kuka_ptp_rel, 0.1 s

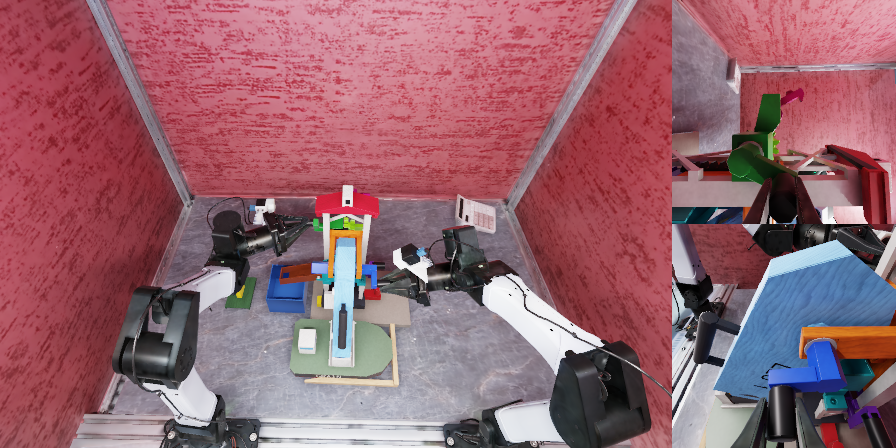R joints 16 81 57 -25 -63 -47, 270 -72 227, 3 93 -36, 100 -3 0, 19. L joints -6 97 51 45 56 -90, 417 122 260, 47 -88 -1, 1 -1 100, 18. Camera -122 37 898, 65 1 -76, 2 -100 1

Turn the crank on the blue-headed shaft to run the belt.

R: PTP_REL {A1 -0.01, A2 -0.03, A3 0.57, A4 -0.63, A5 -0.01, A6 -0.03}
R: GRIP(16.3)
L: GRIP(0.0)
